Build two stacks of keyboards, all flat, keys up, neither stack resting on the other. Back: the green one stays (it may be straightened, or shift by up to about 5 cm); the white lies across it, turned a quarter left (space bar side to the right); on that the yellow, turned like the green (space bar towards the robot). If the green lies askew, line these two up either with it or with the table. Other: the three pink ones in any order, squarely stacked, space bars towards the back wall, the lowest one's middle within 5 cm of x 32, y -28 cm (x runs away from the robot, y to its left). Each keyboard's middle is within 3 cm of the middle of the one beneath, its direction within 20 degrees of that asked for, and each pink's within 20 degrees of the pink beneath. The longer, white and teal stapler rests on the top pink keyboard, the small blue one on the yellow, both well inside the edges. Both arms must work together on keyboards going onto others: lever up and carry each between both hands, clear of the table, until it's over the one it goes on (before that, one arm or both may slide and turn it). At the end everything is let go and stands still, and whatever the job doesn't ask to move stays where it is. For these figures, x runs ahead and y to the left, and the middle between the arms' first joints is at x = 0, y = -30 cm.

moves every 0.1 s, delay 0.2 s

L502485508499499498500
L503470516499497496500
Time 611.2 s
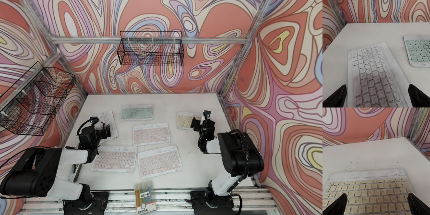C551 R559681372514534593599504484093 L397680361484539591599508514093

L505479521489495494494
L506496520479493492494
L506518513468492491490
L505531505462491490493
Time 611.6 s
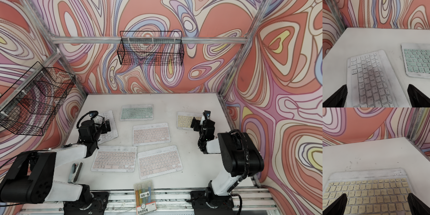C551 R559681372514534593599504484093 L399672368484541590599505515090

L505534500460490490491
L506531497461490490494
L507529496462490491492
L507528494462490490494
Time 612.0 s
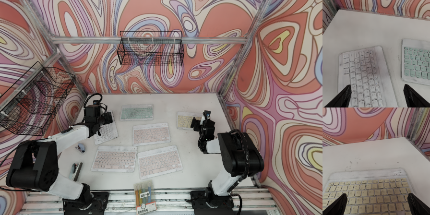C551 R559681372514534593599504484093 L401675376483566574598501521078

L508527493462491490492
L509526491462491489494
L509526489462491489492
L509525487462491489494
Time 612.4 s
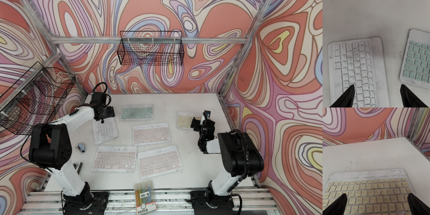C551 R559681372514534593599504484093 L403680383485586549596500529068

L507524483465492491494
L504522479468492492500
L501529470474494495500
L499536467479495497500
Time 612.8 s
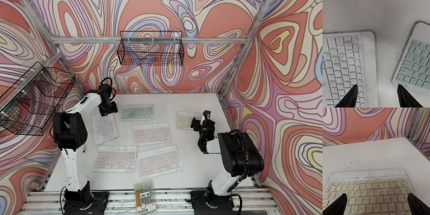C551 R559681372514534593599504484093 L407687388491597523594500535060

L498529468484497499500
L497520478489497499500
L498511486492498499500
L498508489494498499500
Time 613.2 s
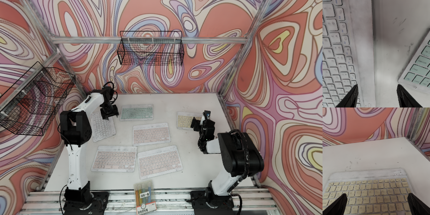C551 R559681372514534593599504484093 L407694383493599509593503537059

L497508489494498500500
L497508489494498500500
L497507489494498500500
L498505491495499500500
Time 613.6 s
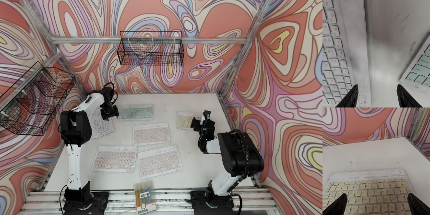C551 R559681372514534593599504484093 L407695382494600507593503537059

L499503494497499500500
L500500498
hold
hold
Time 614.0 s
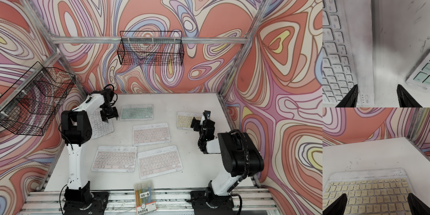C551 R559681372514534593599504484093 L406697379493600502592505539059

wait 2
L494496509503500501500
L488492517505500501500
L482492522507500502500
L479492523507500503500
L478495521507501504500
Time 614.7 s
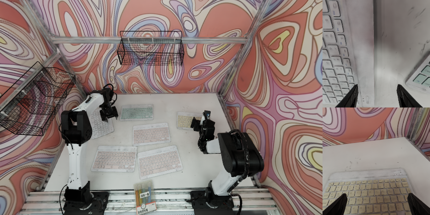C551 R559681372514534593599504484093 L405696381494600504592504540059

L479497522507502504500
L485501515505502504500
L490504511503502504500
L495504508503502503500
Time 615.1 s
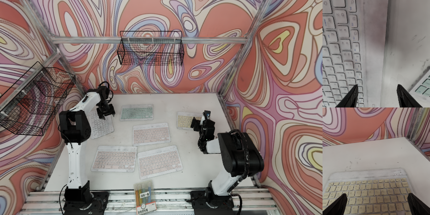C551 R559681372514534593599504484093 L399695386493599508591504542059

L497505508503503503500
L498507507503503503500
L498510506502502503500
L498513505502502503500
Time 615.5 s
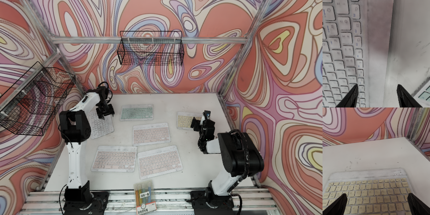C551 R559681372514534593599504484093 L398697387492599508591504542059

L498514506502502502500
L498516505502502502500
L498516506502502502500
L498518505502502502494
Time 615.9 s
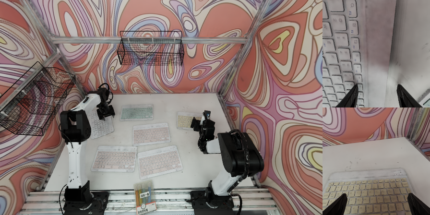C551 R559681372514534593599504484093 L398700386492599508591504542059

L498522504502502502494
L499520505502502502488
L500518506502502501488
L501519506501502500488
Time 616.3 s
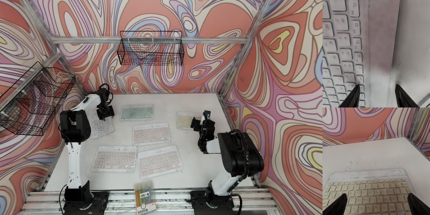C551 R559681372514534593599504484093 L397700386490599508591506542052

L504521507502502499488
L504519507502502498488
L503518505501502499488
L502520503500502499488
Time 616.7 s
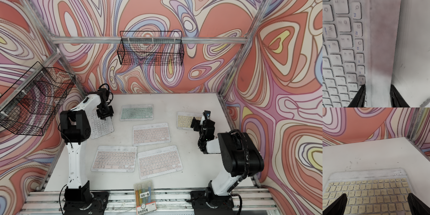C551 R559681372514534593599504484093 L396700387488599509591507541036

L502520502499501499488
L501502504501501499488
L501484507503501499494
L502487500502508500494
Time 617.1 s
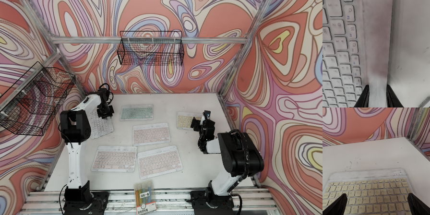C551 R559681372514534593599504484093 L397700387489599510591506541026

L503490495502516500494
L503492486502529501504
L504491481502539501500
L501491479502546502500
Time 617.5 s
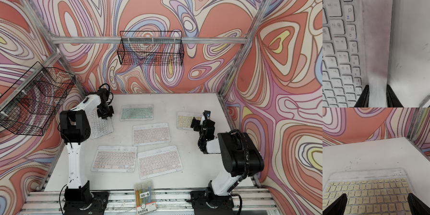C551 R559681372514534593599504484093 L397700386490599511594506535026

L498492480503549502500
L494492480504551502500
L490492481504552502500
L484492482505553502500
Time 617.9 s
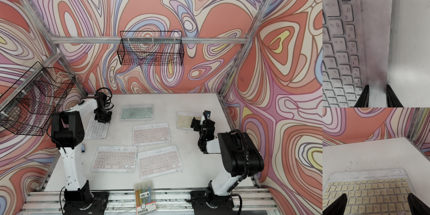C551 R559681372514534593599504484093 L397700377494599512600506497026

L481492482504554502500
L480492481504554501500
L481492480504554501500
L487493479504555501500
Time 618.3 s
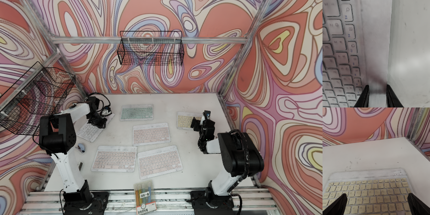C551 R559681372514534593599504484093 L391700368500599512588506454026

L493493479504556501500
L498493482504556501500
L500493484504555501500
L501497486503549500500
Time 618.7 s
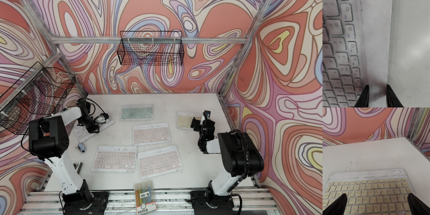C551 R559681372514534593599504484093 L386700360505599510558505419026

L502501488502542499500
L504500492501530499500
L505500495501520499500
L506500497501513499500
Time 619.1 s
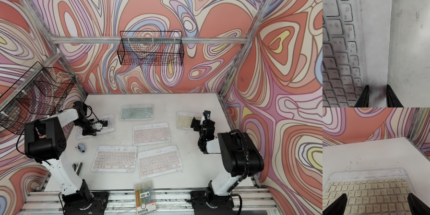C551 R559681372514534593599504484093 L384700355509599508521506402026

L505500497501508499500
L505500498501506498500
L505500498501506499500
L505500498501506499500
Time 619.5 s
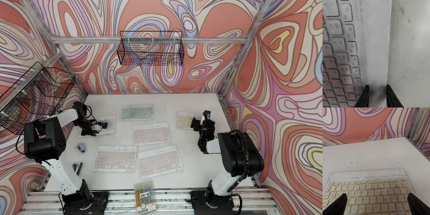C551 R559681372514534593599504484093 L385700354509599507512506401026

L504500498501504499500
L504500499501503499500
L503500500
L503500501
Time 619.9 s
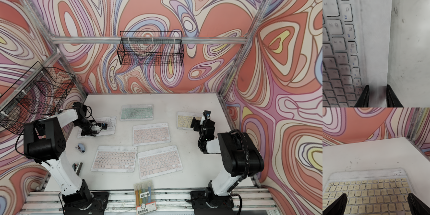C551 R559681372514534593599504484093 L385700354510599507508506400026

L502500501
L502500501
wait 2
L501502501
L501504501
L501505501500499499514
L501506501500499499507
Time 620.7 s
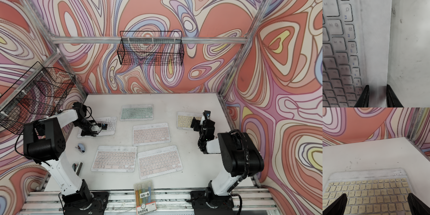C551 R559681372514534593599504484093 L385700353510599507507507400026

L501502501500499499509
L500497502
L498474507503499501511
L496451514507499502509
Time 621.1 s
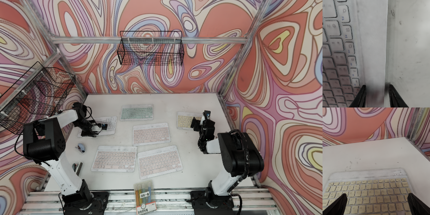C551 R559681372514534593599504484093 L386700353511599508506507400036

R486484503502497502500 L494453513505489503506
R473467506504495504500 L493461509502478505500
R451466503501490507500 L493478499497461506500
R435469500497487510500 L491488494493448508500
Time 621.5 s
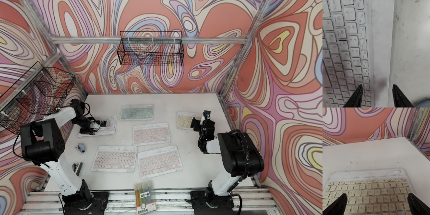C551 R558680372513534593599504485093 L385693356511599512509511401046

R428485494491486512495 L487491493493438511500
R428499489486486512495 L484493492494433514500
R429513487481487511500 L482494493497430516500
R429520487479487510500 L481494493500430518500
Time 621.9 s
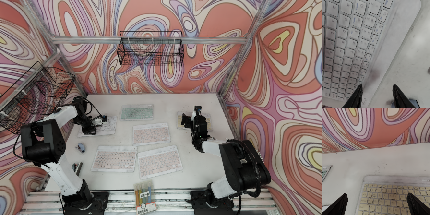C551 R537670372495534594599513501090 L386692355503600507549505413047

R428516487481487510500 L481494495504430519505
R428515487481486510500 L480494496507430521505
R428512486482486510495 L480494497511430522500
R428507486483486511495 L480494497513430522500
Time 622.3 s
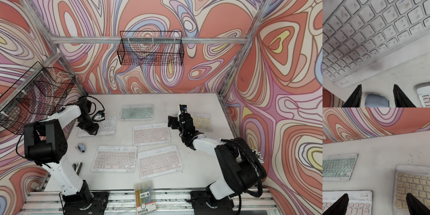C551 R513673369476547585596523514089 L383692353488599503589512457050

R427505486484486511495 L479495497517431523500
R426505485484485511500 L479495498520432524500
R426506485484485511500 L479495499523434524500
R426506485484485511500 L479494502527435525500
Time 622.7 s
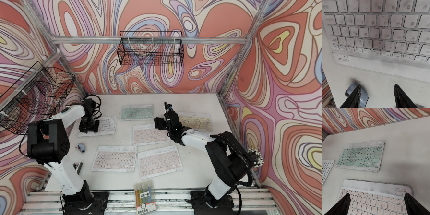C551 R489674366458554573590536525082 L380691353471596500594528518051

R426505485484484511500 L479494504531437526506
R425505484484484510500 L479494505534438526506
R425505483485484510494 L480494506537440526500
R425505482485483510494 L480493507540441526500
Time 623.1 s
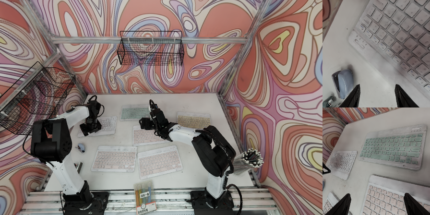C551 R465674363441556558580550534082 L378692351456590497562532572055

R437507483486485509500 L481493508537449525500
R448507485487487507500 L483493508534457523500
R473522486489492503500 L484501507524471518500
R490536488491496499500 L486509505516481515500
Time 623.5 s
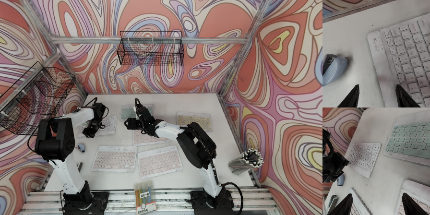C551 R442675359427555541568562540076 L376693351443582497513512598056

R499533490493498498500 L487506505510489512500
R500524493496499498500 L488500505507493511500
R498512495 L489492506506496510500
R497504497 L489489506505497510500
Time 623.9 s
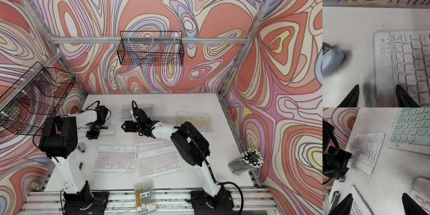C551 R439683357425557533566565537076 L375698351438579497495500600056

R497504497 L489489505503497509500
R497505497 L490489504503497509500
R498505497 L491490504502498508500
R498505497 L492491503501499507500
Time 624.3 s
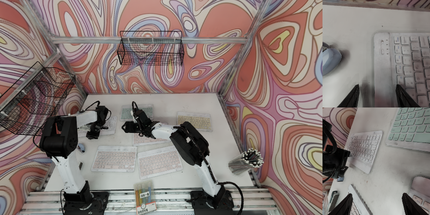C551 R439683357425557533566565537076 L374698352437578498493497600056

R499504498 L495493503500500505500
R500503499 L497496501
hold
L500500498
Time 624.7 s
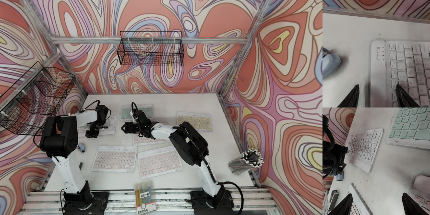C551 R438684356425558532566565537076 L372695353432574499492494599056

L500501498
hold
hold
hold
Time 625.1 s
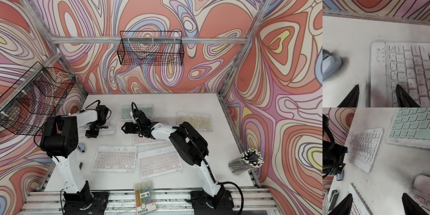C551 R438685356425558532566565537076 L372695353432573498492495600056

L500506500500499499500
L499512501
L499516501
L500516503
L500516504503499499500
L500517503503499499500
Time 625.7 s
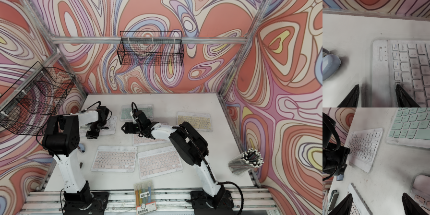C551 R438685356425558532566565537076 L372698352431573496492498600056

L501519501502499498494
L502521500501500497494
L503519498500500496488
L504517496499500495488
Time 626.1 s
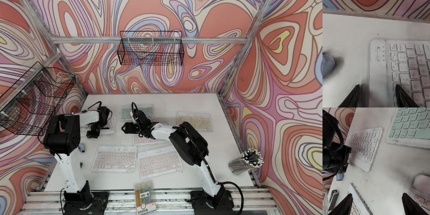C551 R438685356425558532566565537076 L371698354429571498492494600053

L505519494498499495488
L505520491497499494488
L505519490496500494488
L505517490496500494488
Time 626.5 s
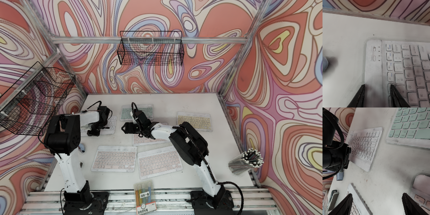C551 R438685356425558532566565537076 L370698356428570501492491599037

L505518490496500494488
L505520491496500494488
R499498499 L505505494498500494494
R498496498 L505490498500500494494
